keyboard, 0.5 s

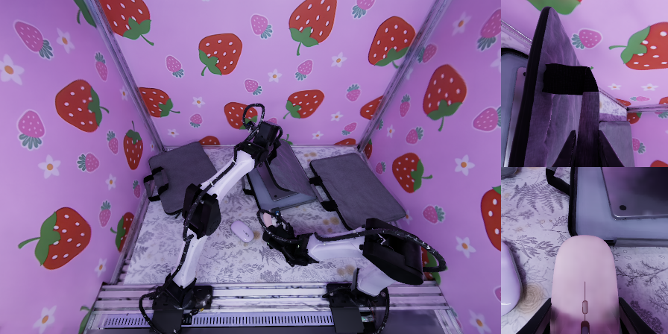R 90 826 360, -20 65 73, 96 -1 28, 58. L 79 625 654, 25 55 80, 73 -65 22, 20. Camera 879, -1 77 64, 100 1 0

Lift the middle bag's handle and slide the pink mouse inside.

R> a18 f6 w62 x6 L> a1 f1 w1 x6
